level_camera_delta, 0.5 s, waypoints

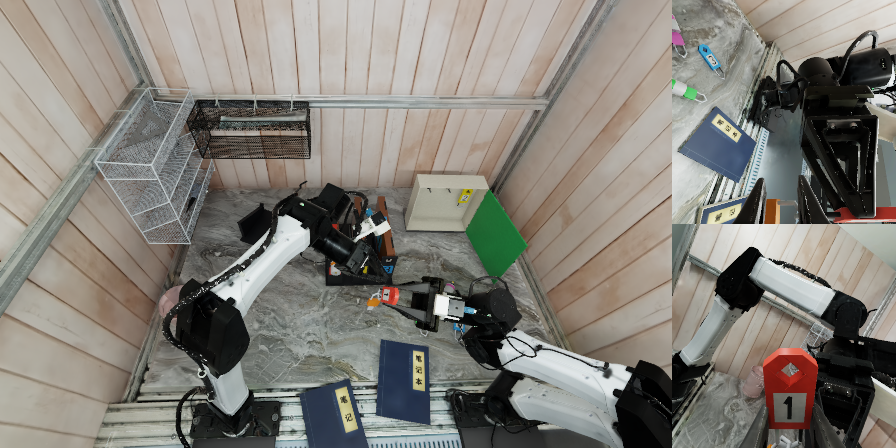R 115 559 268, -96 -27 6, 18 -45 88, 29. L 104 589 327, 83 42 -37, 21 -84 -49, 22. Camera 878, 1 78 62, 100 -1 0

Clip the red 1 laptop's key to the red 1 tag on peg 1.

R500500500500500500471 L467483510500501499506
